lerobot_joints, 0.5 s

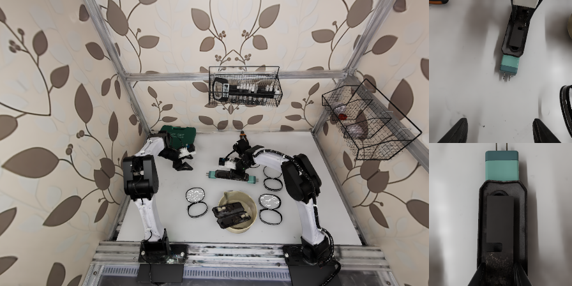R joints 31 125 90 -38 -21 -47, 373 -4 42, 7 45 -89, 99 -14 0, 25. L joints 3 117 91 -63 44 87, 398 214 118, 7 -68 -73, -100 -10 0, 65. Camera -145 48 887, 66 4 -75, 1 -100 -4
{"right_j1.pos": 30.5, "right_j2.pos": 125.0, "right_j3.pos": 90.1, "right_j4.pos": -38.0, "right_j5.pos": -20.6, "right_j6.pos": -47.4, "right_grip.pos": 27, "left_j1.pos": 3.2, "left_j2.pos": 117.4, "left_j3.pos": 91.5, "left_j4.pos": -63.3, "left_j5.pos": 43.6, "left_j6.pos": 87.4, "left_grip.pos": 69}

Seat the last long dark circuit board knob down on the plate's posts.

{"right_j1.pos": 30.7, "right_j2.pos": 125.0, "right_j3.pos": 90.1, "right_j4.pos": -38.2, "right_j5.pos": -20.1, "right_j6.pos": -47.0, "right_grip.pos": 43, "left_j1.pos": 3.2, "left_j2.pos": 117.4, "left_j3.pos": 91.5, "left_j4.pos": -63.3, "left_j5.pos": 43.6, "left_j6.pos": 87.4, "left_grip.pos": 70}
